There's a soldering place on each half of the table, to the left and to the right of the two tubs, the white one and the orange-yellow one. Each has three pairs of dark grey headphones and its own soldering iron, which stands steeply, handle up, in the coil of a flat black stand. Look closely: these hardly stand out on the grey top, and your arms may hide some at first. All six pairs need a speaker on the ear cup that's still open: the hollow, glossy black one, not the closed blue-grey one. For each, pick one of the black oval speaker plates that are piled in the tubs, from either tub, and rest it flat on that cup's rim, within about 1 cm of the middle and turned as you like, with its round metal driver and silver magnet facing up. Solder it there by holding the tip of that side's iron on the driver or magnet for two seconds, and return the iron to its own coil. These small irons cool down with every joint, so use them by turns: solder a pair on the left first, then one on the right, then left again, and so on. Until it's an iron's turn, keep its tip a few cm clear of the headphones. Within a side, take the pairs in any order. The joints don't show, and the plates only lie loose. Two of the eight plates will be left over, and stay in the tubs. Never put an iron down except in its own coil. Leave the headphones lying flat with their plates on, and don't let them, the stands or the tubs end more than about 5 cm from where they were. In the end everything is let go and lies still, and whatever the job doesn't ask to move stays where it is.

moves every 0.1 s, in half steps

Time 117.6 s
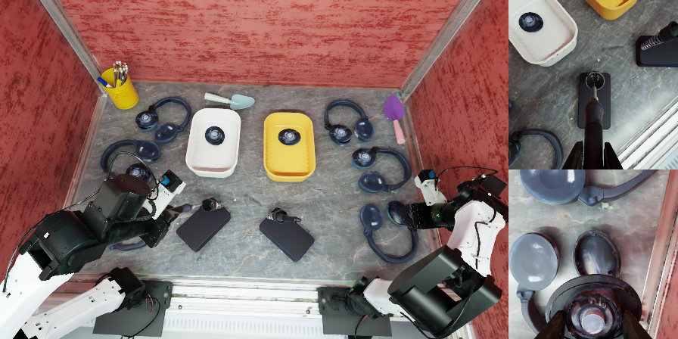C564 R619698313496596528599501512043 L460660303538582543575501434016

R519532543517500487490 L510514510
R519546553519502488490 L515524514
R509560551516500491490 L519536518
R506566548511500496490 L520540521500498502490
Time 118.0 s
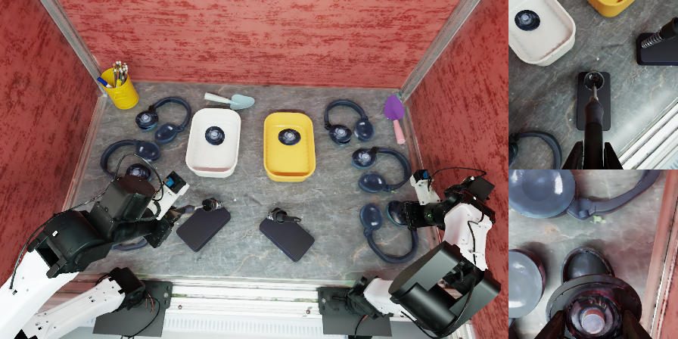C564 R620704317500594534599496512043 L461663303538582543574501433016

R501564531504500501490 L520536523
R499556516499502506490 L522532523500498500490
R496538507497502505490 L518528522
R495528505494502507490 L516524520498498500490
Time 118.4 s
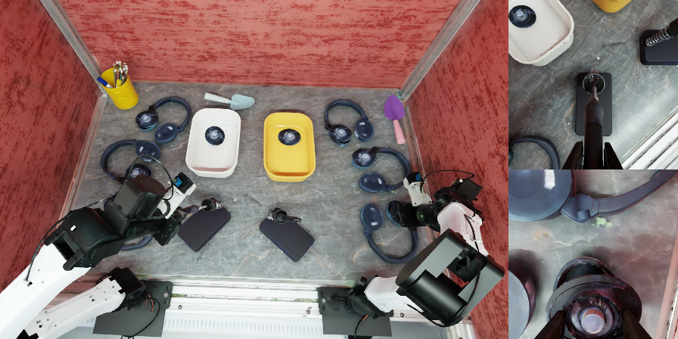C564 R619712319498594534599498512043 L463668305536583542574501433016

R495520503495500505490 L517522518
R495516503 L515518517500498500490
R497510503 L513520517
R497508505 L513522515498498502490
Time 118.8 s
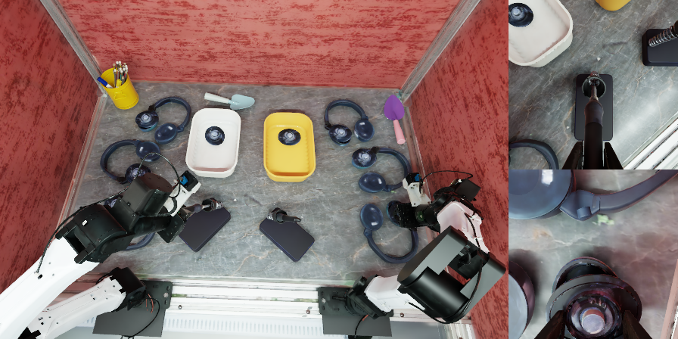C564 R619714319497594533599499512043 L465671307535584541574501433016

R497508505 L512520513
R497506503 L508518510
R497506503 L507514508
R498506502 L505510507
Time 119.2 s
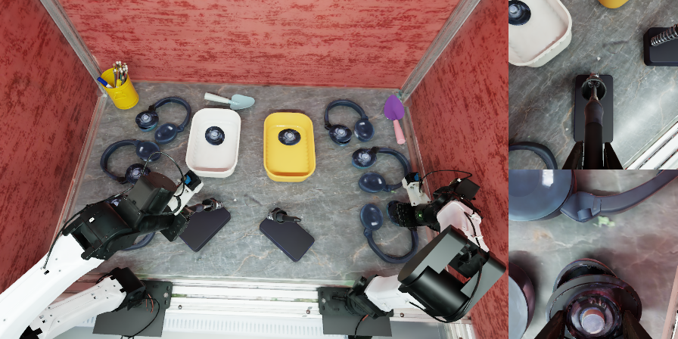C564 R619714319496594533599500512043 L465673308535585540574501433016

R498506502 L505506507
R498506500 L503508505
R498506500 L503508505
R498506498 L503508505
